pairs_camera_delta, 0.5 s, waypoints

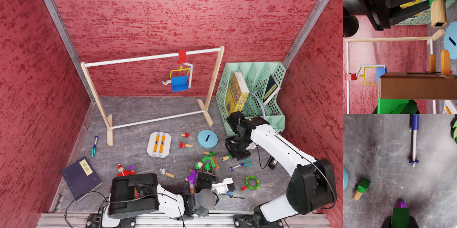R 278 193 831, -5 62 78, 35 74 -57, 17. L 150 206 750, 27 -74 62, -6 63 77, 24. Camera 890, 2 -63 -77

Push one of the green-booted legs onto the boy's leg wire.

R: position x=-19 y=+3 z=-18 rotation rx=-1.0 ry=+1.9 rz=+3.4 grip=-17 | L: position x=+0 y=+0 z=+0 rotation rx=+0.0 ry=-0.1 rz=+0.0 grip=-24
